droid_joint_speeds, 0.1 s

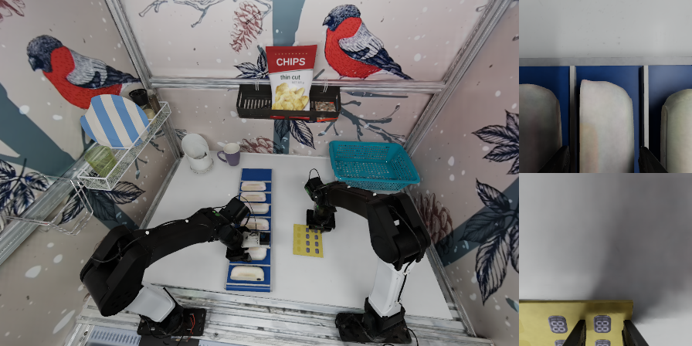R joints 21 109 71 -52 1 28, 315 -186 16, -1 0 -100, -11 -99 0, 27. L joints -38 86 51 -38 20 51, 202 77 59, -2 -42 -91, -100 3 1, 53. Camera -102 9 802, 68 4 -73, 3 -100 -3

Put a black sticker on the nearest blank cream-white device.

[0.02, -0.04, 0.01, -0.05, 0.04, 0.03, 0.71, 0.02, -0.01, 0.00, 0.00, 0.00, 0.02, 0.41]
